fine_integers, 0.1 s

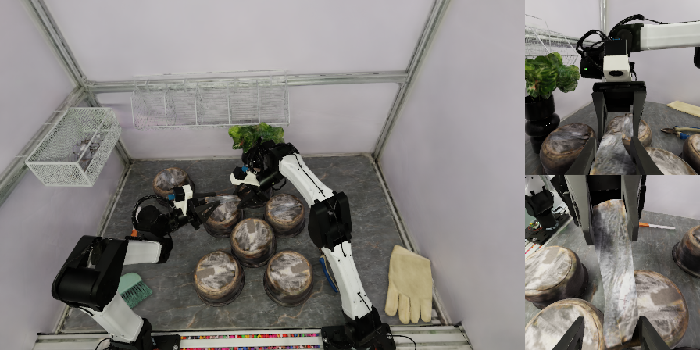R 378 25 182, -30 82 -48, 95 32 -4, 50. L 355 97 224, 41 -90 15, -91 -41 -2, 32. Camera -135 -46 893, 66 -1 -76, -5 -100 -2
37843,2462,18180,-12750,-17357,-7054,4991,35457,9660,22408,13772,-9069,16147,3180

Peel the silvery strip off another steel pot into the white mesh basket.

38145,1987,18225,-12755,-17480,-7188,5012,34861,12861,23032,14152,-9024,15964,0
